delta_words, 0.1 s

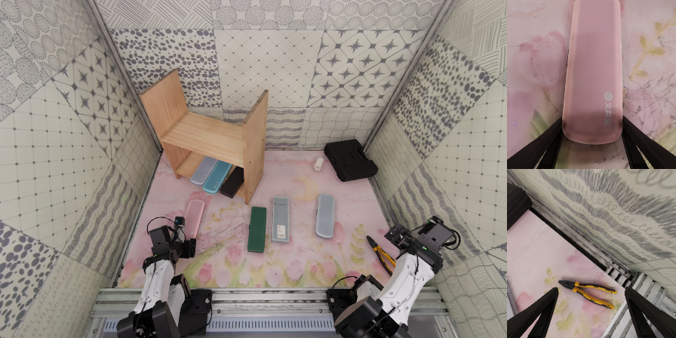R 547 746 276, 50 76 42, 64 0 -77, 92. L -276 879 325, 4 81 58, 100 -1 -7, 75. Camera 898, 0 78 63, 100 -1 0

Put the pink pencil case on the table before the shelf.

R tipaway 0 L left 1 down 1 tipaway 1 close 17
